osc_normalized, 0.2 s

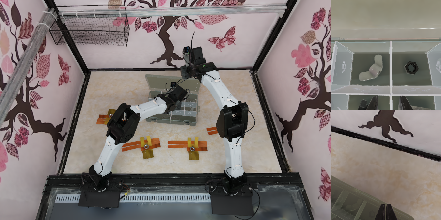R 547 -97 231, 66 25 -71, 35 -94 -1, 0. L 453 -24 65, 63 -1 -77, -7 -100 -4, 23. Camera -180 -25 995, 53 3 -85, 3 -100 -2

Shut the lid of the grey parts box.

[0.000, 0.000, 0.000, 0.000, 0.000, 0.000, 1.00, -0.002, -0.006, 0.005, 0.000, 0.002, -0.010, 0.46]
